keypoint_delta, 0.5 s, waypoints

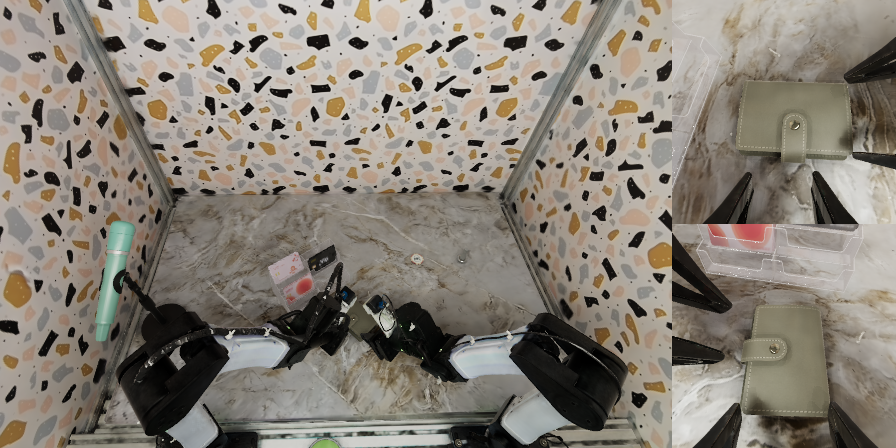R 108 852 387, -56 63 54, 68 -1 73, 61. L 20 843 389, 44 74 51, 75 1 -66, 40. Camera 893, 1 76 65, 100 -2 0

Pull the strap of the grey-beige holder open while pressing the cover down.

R500497502502491512485492494 L513499511502496504510496500
